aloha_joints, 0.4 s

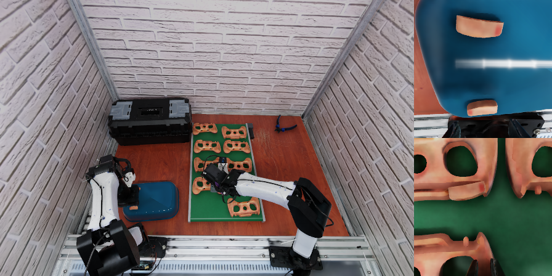R joints 58 107 72 -38 24 51, 271 -1 62, 47 2 -88, 6 -100 1, 12. L joints 29 66 49 -78 4 21, 133 360 108, -5 -10 -99, 13 -99 9, 41. Camera -110 72 900, 60 1 -80, 6 -100 4
[0.503, 1.144, 0.860, -1.368, 0.073, 0.358, 0.44, 1.014, 1.870, 1.256, -0.655, 0.418, 0.882, 0.13]

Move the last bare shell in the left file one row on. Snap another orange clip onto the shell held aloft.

[0.504, 1.143, 0.860, -1.368, 0.073, 0.358, 0.44, 1.017, 1.879, 1.263, -0.656, 0.463, 0.884, 0.00]
